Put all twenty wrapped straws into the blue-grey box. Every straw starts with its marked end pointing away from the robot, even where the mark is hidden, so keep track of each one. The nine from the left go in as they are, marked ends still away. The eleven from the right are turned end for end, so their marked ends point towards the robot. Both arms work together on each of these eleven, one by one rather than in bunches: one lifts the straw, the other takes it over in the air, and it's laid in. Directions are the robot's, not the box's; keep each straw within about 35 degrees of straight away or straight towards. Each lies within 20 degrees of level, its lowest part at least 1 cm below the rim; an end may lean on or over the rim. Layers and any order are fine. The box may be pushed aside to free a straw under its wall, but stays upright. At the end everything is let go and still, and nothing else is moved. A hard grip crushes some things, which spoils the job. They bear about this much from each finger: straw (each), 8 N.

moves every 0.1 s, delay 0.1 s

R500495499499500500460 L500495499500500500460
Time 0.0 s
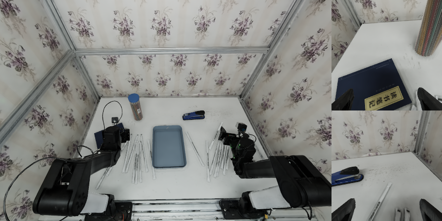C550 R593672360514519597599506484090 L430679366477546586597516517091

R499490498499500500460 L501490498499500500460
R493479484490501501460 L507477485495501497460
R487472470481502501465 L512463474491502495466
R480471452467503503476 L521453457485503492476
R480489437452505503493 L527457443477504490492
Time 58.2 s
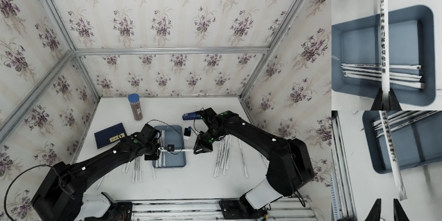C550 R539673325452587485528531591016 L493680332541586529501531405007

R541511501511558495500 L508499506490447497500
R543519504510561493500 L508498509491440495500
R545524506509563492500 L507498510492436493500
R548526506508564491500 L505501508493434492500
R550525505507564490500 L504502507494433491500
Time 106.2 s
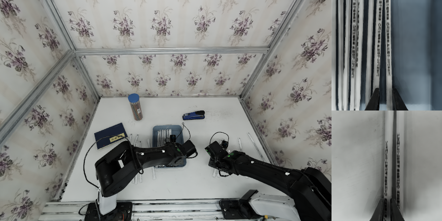C550 R572698321519592535591497459007 L508697329495591540600506499017

R474434511504475506500 L489422505504542504500
R467444507502463506500 L486429504505552506500
R460468503500451507500 L481457500505559510514
R452481504500444508500 L479480496506563512514
R445486508500439511500 L480494494508565512507
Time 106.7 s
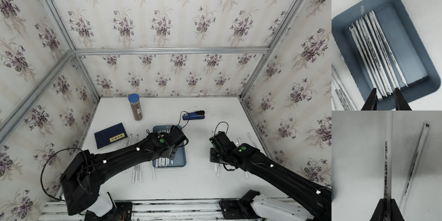C550 R563681324500592538599504491007 L500675331510590542587513452027

R438485513502436514500 L486492497510567507500
R435482516502435516500 L493486501513568502500
R433479516502434518500 L496482503515568498500
R434478514501433518500 L501483502516561496500
R436479510499433518500 L504484500515554495500
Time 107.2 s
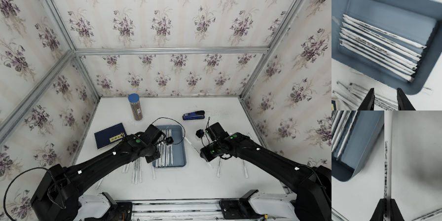C550 R545682327468593515580519557007 L486677330526591532532523408031

R442481504497436516500 L510484500512540494500
R448483499495439514500 L513484500510527494500
R459484494496450512500 L514484500508517493500
R468485488496460510500 L513485501507511493500
R481485485497473508500 L514489504506507493500
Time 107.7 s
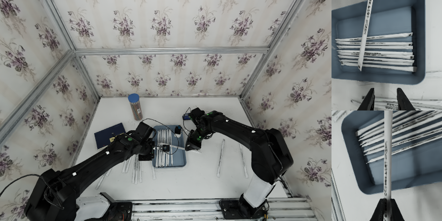C550 R528681334457589484529530591007 L485677330536590525498528404031

R488485488498483506500 L516493506505505493500
R491486491499490506500 L519499507504503494500
R491488494499494505500 L521506507503502495500
R490489496500495505500 L520510507502501496500
R489489498500496506500 L517509506501500497500
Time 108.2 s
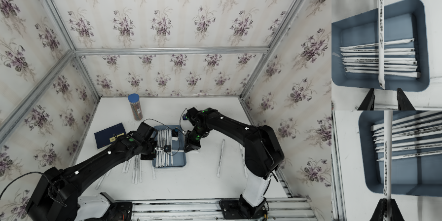C550 R526680331459587473510534594007 L489677331541587526494532405031

R490491498500497505500 L512502507502499497500
R494494499500498503500 L509498506502499497500
R497497499 L506496505502499497500
L506497504502499497500
L505497504501499497500
